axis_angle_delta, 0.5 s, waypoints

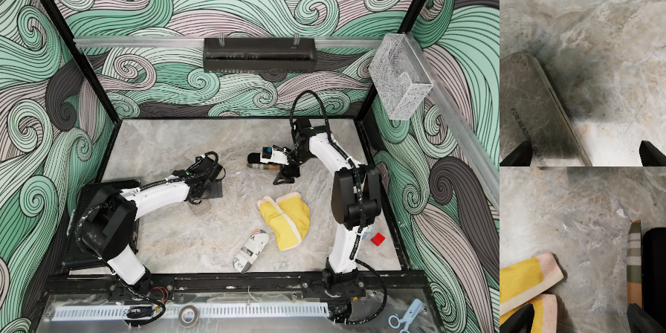R 362 -136 119, 1 55 -83, 100 -4 -1, 78. L 325 120 62, 46 1 -89, 9 -100 4, 85. Camera -162 -30 933, 56 -1 -83, -2 -100 1

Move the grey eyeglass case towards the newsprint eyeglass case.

right gripper: 8.0
left position: -3.8 2.7 2.0; rotation: 0.04 0.14 0.99 28.6; gripper: 8.6
